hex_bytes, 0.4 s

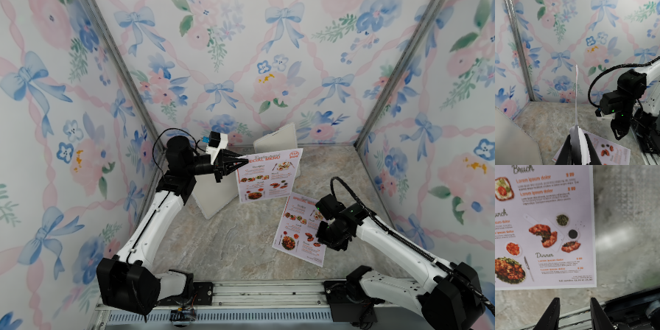R 281 792 267, -5 100 3, 89 6 -46, 28. L -19 469 405, 99 -1 12, 12 2 -99, 8. Camera 885, -1 77 64, 100 2 0

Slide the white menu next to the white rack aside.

7DD8CB91976E7C277EB3A8E37DC81777A7FC7FEFFF
